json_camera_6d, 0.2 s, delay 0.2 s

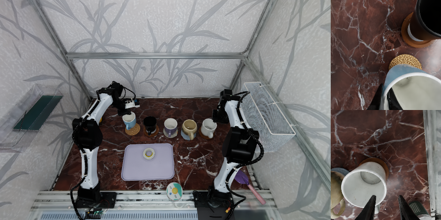R 332 75 901, 8 49 87, 97 16 -19, 38. L -241 20 966, 33 45 83, 23 82 -53, 8. Camera 883, 0 -64 -77
{"right": {"position": [0.332, 0.075, 0.901], "rotation": [0.232, -0.854, 0.466, 0.969, 0.162, -0.185], "gripper": 0.038}, "left": {"position": [-0.241, 0.020, 0.966], "rotation": [0.917, -0.365, -0.162, 0.231, 0.816, -0.530], "gripper": 0.008}}

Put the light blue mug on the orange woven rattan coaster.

{"right": {"position": [0.332, 0.075, 0.901], "rotation": [0.232, -0.854, 0.466, 0.969, 0.162, -0.185], "gripper": 0.038}, "left": {"position": [-0.235, 0.041, 0.975], "rotation": [0.900, -0.397, -0.180, 0.214, 0.763, -0.609], "gripper": 0.000}}
